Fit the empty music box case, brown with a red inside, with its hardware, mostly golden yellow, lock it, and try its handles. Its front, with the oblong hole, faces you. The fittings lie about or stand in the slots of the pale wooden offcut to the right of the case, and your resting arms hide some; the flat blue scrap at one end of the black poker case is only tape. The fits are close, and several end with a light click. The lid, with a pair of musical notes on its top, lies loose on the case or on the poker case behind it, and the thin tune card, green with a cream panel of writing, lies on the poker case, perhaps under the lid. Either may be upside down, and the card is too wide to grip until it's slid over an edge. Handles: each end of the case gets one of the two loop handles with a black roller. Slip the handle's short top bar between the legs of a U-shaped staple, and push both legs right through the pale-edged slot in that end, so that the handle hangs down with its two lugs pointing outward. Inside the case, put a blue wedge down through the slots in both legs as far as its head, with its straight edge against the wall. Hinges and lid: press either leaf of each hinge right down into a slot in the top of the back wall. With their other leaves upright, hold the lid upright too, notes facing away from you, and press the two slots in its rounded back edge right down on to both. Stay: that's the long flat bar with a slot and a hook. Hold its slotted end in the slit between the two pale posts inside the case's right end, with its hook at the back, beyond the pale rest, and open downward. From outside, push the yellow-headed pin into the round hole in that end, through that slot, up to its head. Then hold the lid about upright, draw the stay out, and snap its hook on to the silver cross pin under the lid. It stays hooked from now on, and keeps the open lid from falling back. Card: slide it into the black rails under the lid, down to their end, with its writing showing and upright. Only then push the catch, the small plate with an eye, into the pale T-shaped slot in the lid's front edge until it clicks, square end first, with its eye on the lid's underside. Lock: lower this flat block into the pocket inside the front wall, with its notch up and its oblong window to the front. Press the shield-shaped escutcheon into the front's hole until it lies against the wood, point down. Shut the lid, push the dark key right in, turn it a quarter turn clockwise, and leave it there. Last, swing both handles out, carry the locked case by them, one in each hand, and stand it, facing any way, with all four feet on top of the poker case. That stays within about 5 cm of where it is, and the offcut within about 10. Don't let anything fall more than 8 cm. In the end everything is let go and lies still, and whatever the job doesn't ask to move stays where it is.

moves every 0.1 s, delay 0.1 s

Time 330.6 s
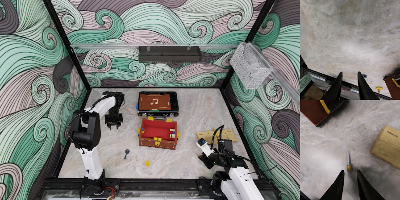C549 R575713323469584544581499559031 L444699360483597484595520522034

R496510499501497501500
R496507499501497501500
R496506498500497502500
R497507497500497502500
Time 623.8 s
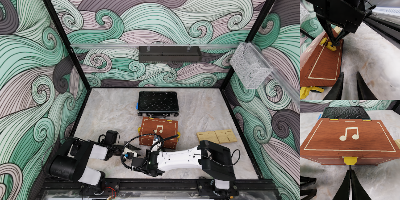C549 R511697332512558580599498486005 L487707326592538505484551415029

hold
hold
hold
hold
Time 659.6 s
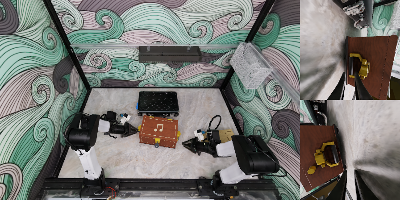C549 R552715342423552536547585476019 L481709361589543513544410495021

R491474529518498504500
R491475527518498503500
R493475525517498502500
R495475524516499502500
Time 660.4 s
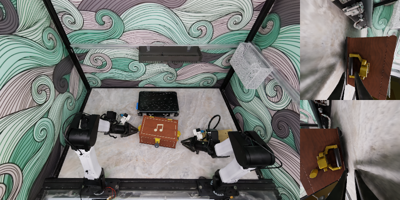C549 R551715345421549538544587479019 L481709361589543513544410495021

R497479519513499501500
R498482516511499501500
R499487510508499501500
R499493504504499501500
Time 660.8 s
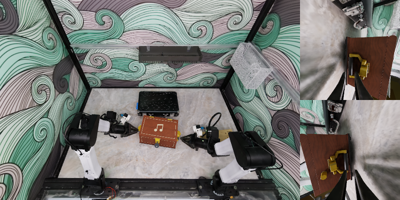C549 R550710349421544542544589488019 L481709361589543513544410495021

R499497500
R499499499
hold
hold
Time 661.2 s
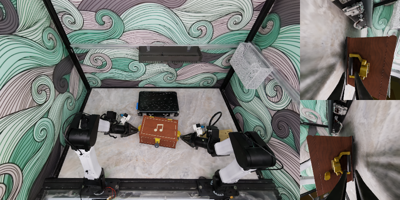C549 R550709350421543543543590490019 L481709361589543513544410495021

hold
hold
R496503503 L504502502
R492504505501500499500 L508503504501500499500
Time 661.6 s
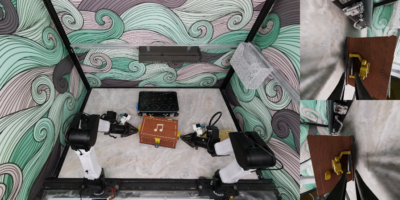C549 R550709350420543543543590490019 L481709361589543513544410495021

R492505506 L508503504
R494506507 L507503505502498500500
R496506509500503499500 L505502505
R495506509500503499500 L506503504
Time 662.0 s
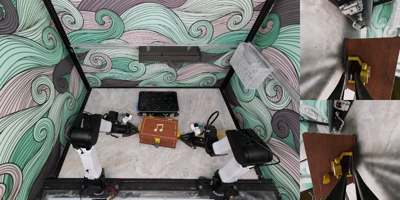C549 R547709350419542541543590493019 L484710362590542513543410493021

R496506508500503499500 L504506501
R496506508500504499500 L505506500
R496506508500504499500 L506506499
R496506507500503499500 L506506499
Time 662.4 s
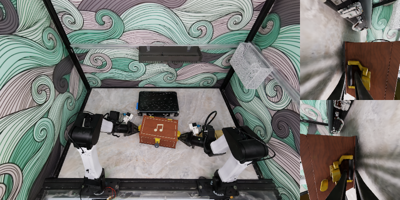C549 R545710352419542542543590493019 L486710364590542514543410493021

R498504507500503499500 L504504498
R500502506 L503503497
R499502505 L502503496
R499502504 L502503496
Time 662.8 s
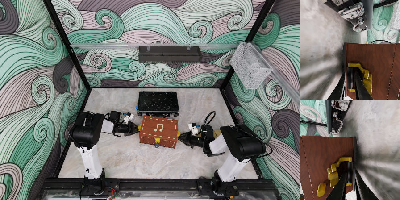C549 R544711352420542542543590492019 L486711364589542515544410493021

R499502504 L502503496
R499501503 L502503496
R499501502 L502503496
L502503496
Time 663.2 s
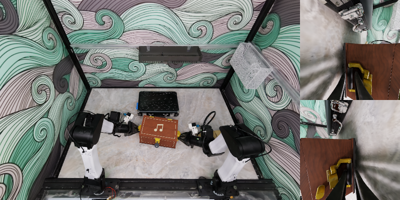C549 R544712353421543544544590491019 L486711364589542516544410493021

L502502496
L502502496
L502502496
L502502496
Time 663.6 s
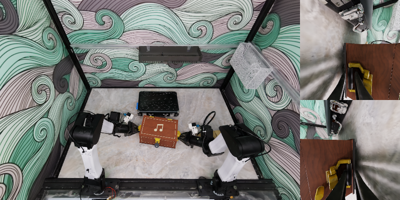C549 R544712354421543544544589491019 L486711364589542516544410493021

L502502496
L502501496
L502501496
L502501496
L502501496
L502501496
L502500496
L502500496
L502500497
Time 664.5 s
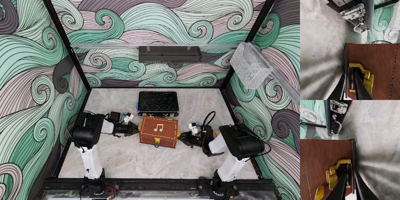C549 R544712354421543544544589491019 L486712364589543516544411493021

L502500496
R499499499500499500481 L502500496500501499479
R499499499500499500481 L502500496500501499479
R501502498499500500490 L500500498499501499491
R501502498499500500490 L500500498499501500491
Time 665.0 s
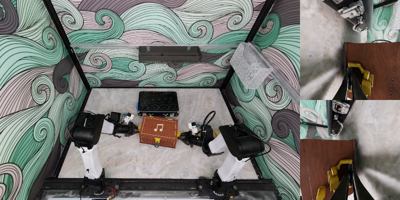C549 R544711354421542544543590492010 L487711364589542516544410492010

R501502498499500500490 L500501498499501500491
R501501498 L500501498
R501501498
R500501498
R500501498
R500501498
R500502498
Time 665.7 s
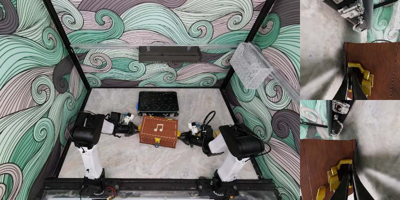C549 R544711354421542544543590492010 L487711364589542516544410492010

R500501498
R500501498
R500501498
R500501498
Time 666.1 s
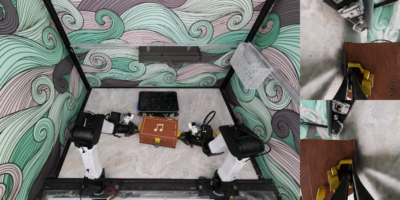C549 R544711354421542544543590492010 L487711364589543516544411492009

R500501498
R501501498
R500501498
R504500498 L496498500
R508498498 L492497501499499499491
R512495497 L488494502
R515493497 L483491503
R517489498 L480487506
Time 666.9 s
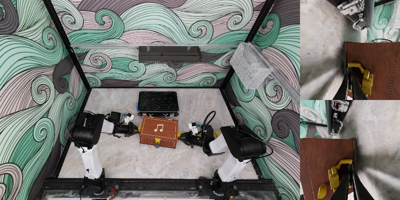C549 R545711353420542543543590491010 L487711363590542513543410493010

R516487498 L479483509502497501491
R513484499 L480478510503497501491
R511482499 L481474513505496501491
R507481501 L484470514507496501491
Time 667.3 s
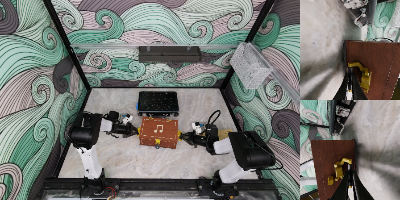C549 R549707352421543543543590490010 L484710360590543509543410497010

R504481502 L488467515508496500491
R501481504 L493465516508496499491
R499481505 L497463516508497498491
R499479506 L499460517508498497491
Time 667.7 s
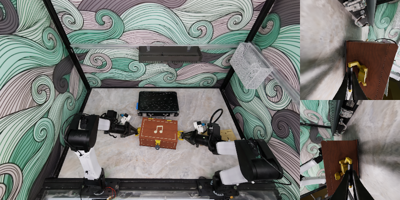C549 R550703351421544543543589489010 L481708360588546510546411499010

R498478506 L500457517508498496491
R498482506 L501459517508498495491
R499488505 L501463517508498495491
R498489506 L502465515508499493491
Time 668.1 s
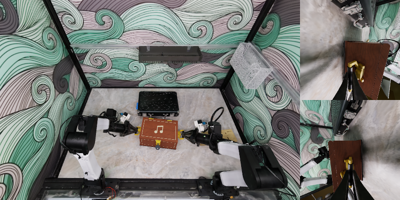C549 R550700351422544544544589489010 L481706360587549511549413498010

R498488507503499501491 L502467515508499493491
R498487507504499501491 L502467515508499493491
R498488507504499501491 L502467515508499493491
R498488507505499501491 L503470513507499493491
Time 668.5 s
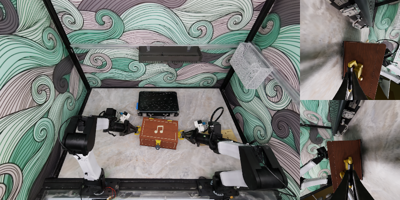C549 R550700351422545543544589487010 L480704361587548512548412498010

R498489507505499501491 L502480509505500495491
R498491505504499501491 L500495505503500498491
R499492505504499501491 L500497504503500499491
R499492505504499501491 L500497504503500499491
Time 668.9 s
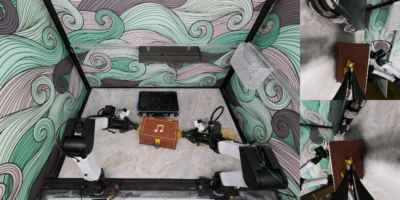C549 R550699351421545543544589488010 L481698363589544514545411496010

R499492505504499500491 L500497504503500499491
R499493505504499500491 L500497504503500499491
R499493505504500501491 L500497503503500499491
R499493504504500501491 L500497503
R499494504503500501491 L500498502
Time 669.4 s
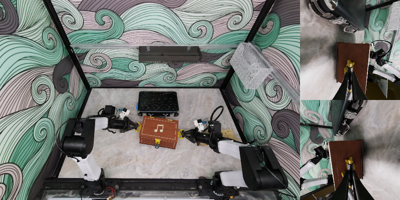C549 R550699352421545543544589488010 L481698364589544514545411495010

R499494503503500501491 L500498502
R499495503
R499495502
R499496501
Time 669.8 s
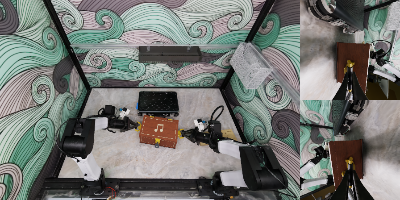C549 R550698352422544544544589490010 L481698364589543515545411493010

R499497501
R499497500
R499498500
hold
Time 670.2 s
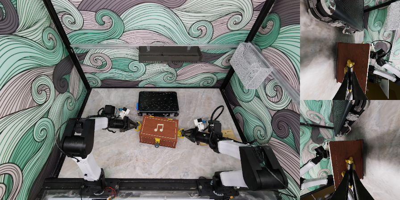C549 R550698352421544544544589490010 L481697365589543515544411493010

hold
L500501498
R501492500 L500493498
R501484501 L500486498
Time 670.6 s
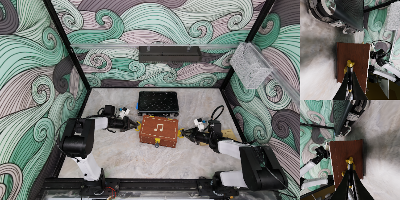C549 R550698352421543544544589490010 L481697365589543516544411493009

R501475504 L500475501
R501469507 L501464504
R502468510 L500458507
R503470510497499499491 L500459507499499500491
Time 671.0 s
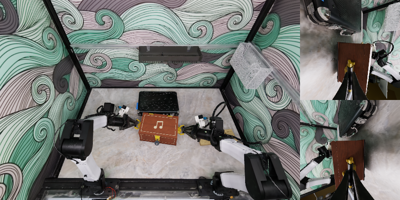C549 R549689355421541545543590493010 L481692367589543516544411492009

R503477516496498499491 L500465511497499500491
R504482522495498499491 L501469515496498500491
R505493531495497498491 L501477523497498500491
R506502537495497498491 L502487529497497500491
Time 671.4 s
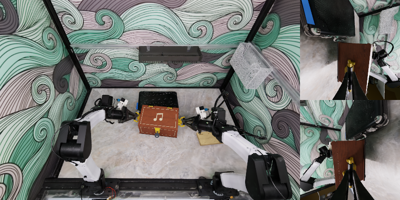C549 R549677362420540544542590496010 L480680372589542519544411492010

R506509528494498498491 L502499522496498500491
R506512528495498498491 L503505523496498501491
R506510532496498498491 L503504527497498501491
R506507530497498498491 L503501526
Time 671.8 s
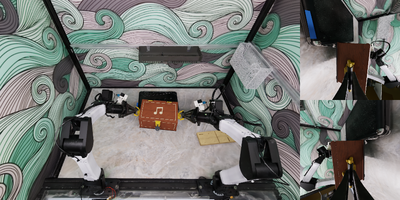C549 R549677372418541541543590494010 L480678381589541520543410496010

R506506534499498498491 L503500529500498502491
R507506535499497499491 L503501530500498502491
R507507530498498499491 L503503526
R507508533498498498491 L503504528500498502491
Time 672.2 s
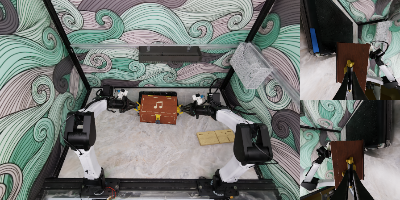C549 R549677384417541538543590496010 L480677390589540523542409497010

R507507534498498498491 L503504529499497503491
R507507529498498498491 L503503525500498503491
R508508532498498498491 L504502528500498503491
R508510533497497498491 L504503529499498502491
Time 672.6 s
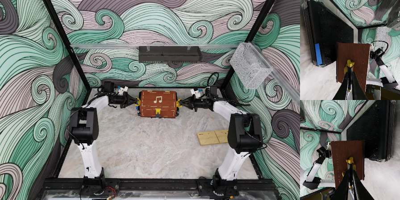C549 R549676395416541536543590497010 L480678399588541525542409498010

R508510529497498498491 L504504525499498502491
R508511531497498498491 L504504527500497503491
R509511529496498498491 L505504526499497503491
R509510528497498499491 L505503526499498503491
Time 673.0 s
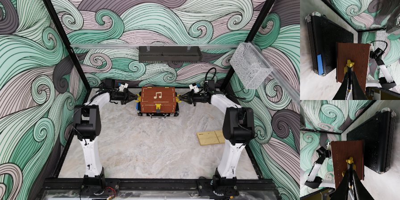C549 R549676406415541534543590499010 L480678408587540527542409499010

R509512525497499498491 L506504524500498503491
R509515519496499498491 L507506518499499503491
R509515518495499498491 L508508516498499503491
R509515513496499498491 L508507512499499503491
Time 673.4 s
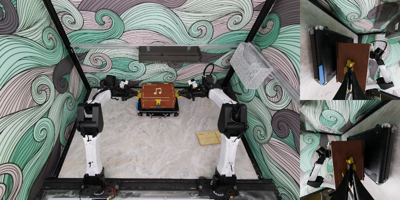C549 R550676415415541532543590501010 L480678416587540530542409500010

R510519506496500499491 L508510506
R510521500496500499491 L508512502
R510520499496500499491 L508513502
R510522499496500499491 L508515502
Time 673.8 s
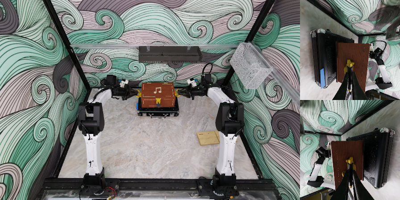C549 R549678418414541531544590501010 L480679418586540530542409501010

R509523499497500499491 L508517502
R510521499497500499491 L506516502
R510520498 L503515502501500503491
R510520498 L503514502501500503491
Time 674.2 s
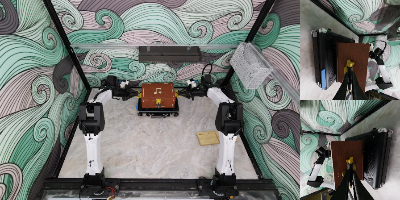C549 R550680418414542531544590500010 L480681418586541529542409502010

R511521498 L503514502501500503491
R511520498 L503513502501500503491
R510520497 L503513502501500503491
R510519497 L503512501501500503491
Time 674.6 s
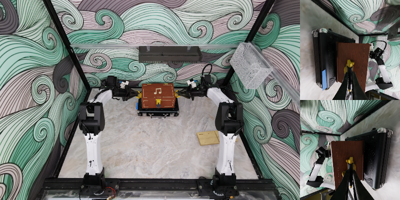C549 R550680419414542531544590500010 L480682418586541529542409502010

R510518497 L503511501502500503491
R510519497497500499491 L503511501502500503491
R508518496497500499491 L502509502502500503491
R506513496 L501508502501499503491
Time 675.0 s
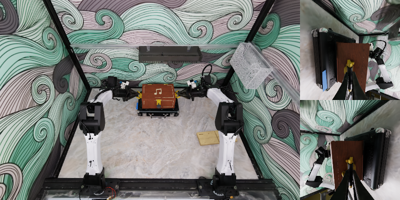C549 R550682419414542531544590501010 L481683418587541529542409502010

R504510496497501499491 L499508502501499503491
R502510497496501499491 L497506503501499503491
R502509497496501499491 L497506502501499503491
R502509497495501499491 L497506502
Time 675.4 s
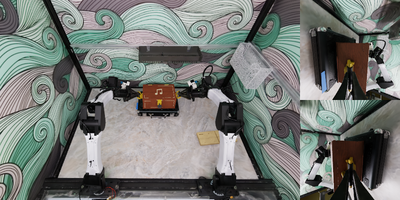C549 R551683419414540531543590503010 L482683418587541529542409501009

R501509497495501499491 L497506502
R501509497495501499491 L497505502
R501509497495501499491 L497505502
R501508497495501499491 L497505502498498501491
